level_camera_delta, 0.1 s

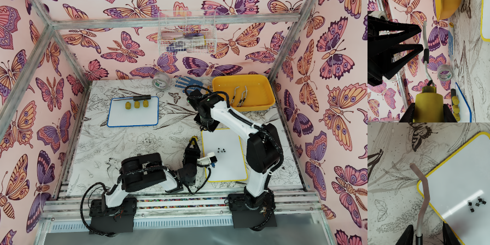R 104 837 483, 11 96 24, 81 5 -59, 33. L 33 856 404, 11 1 99, -13 99 0, 31. Camera 974, -1 86 51, 100 1 0

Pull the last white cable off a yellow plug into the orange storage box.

R492510504503500498501 L500500500500500500469
